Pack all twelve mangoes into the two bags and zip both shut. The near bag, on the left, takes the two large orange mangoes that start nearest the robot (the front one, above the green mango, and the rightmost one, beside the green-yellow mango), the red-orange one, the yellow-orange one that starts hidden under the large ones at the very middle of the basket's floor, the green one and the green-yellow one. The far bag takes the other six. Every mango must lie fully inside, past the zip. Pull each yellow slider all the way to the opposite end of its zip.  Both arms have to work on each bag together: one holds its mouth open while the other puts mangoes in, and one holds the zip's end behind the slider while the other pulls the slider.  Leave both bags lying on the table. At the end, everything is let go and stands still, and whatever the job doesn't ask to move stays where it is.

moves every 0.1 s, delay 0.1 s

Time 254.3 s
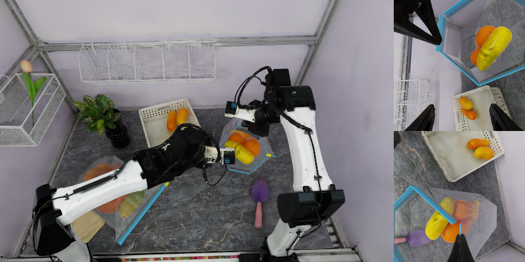C551 R538645372462584538521468592001 L508650361549548573508581442066

L456528546477472480500
L465533548479473479505
L472540550480474479505
L478544553482474479500
L480540554484474478500
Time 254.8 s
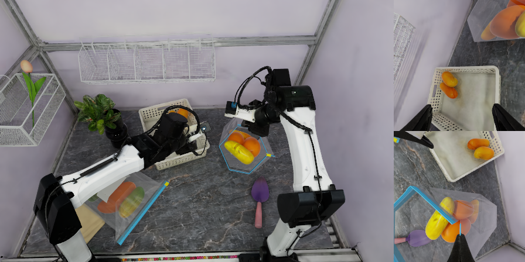C551 R538645372462584538521468592001 L490666383533559574546559433070

L482532556487473477500
L483525558490473476500
L483523558491472475500
L481526558491472476500
L478529556491471476500
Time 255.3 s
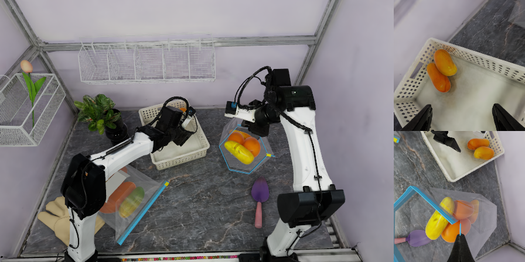C551 R538645372462584538521468592001 L481685406521565573578534448070

L475531554491470477500
L472529546491471478500
L470527541491472480500
L470523532491474482500
L470520528492476483500
